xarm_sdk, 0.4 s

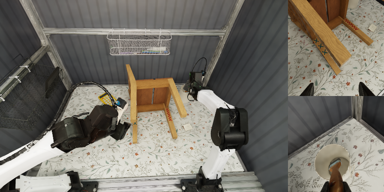R 525 -348 202, 77 -30 -57, -49 -85 -21, 18. L 204 71 291, 63 -43 -64, -56 -83 0, 58. Camera -121 -5 805, 68 -3 -73, -2 -100 2
right.set_servo_cartesian([525.2, -348.2, 201.6, -159.4, -52.6, -46.6])
right.set_gripper_position(165)
left.set_servo_cartesian([203.6, 70.7, 291.0, -179.9, -49.9, -34.3])
left.set_gripper_position(527)

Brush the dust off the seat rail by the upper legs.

right.set_servo_cartesian([528.0, -350.2, 176.2, -159.5, -52.0, -46.2])
right.set_gripper_position(0)
left.set_servo_cartesian([203.6, 70.7, 291.1, -179.8, -49.9, -34.3])
left.set_gripper_position(525)
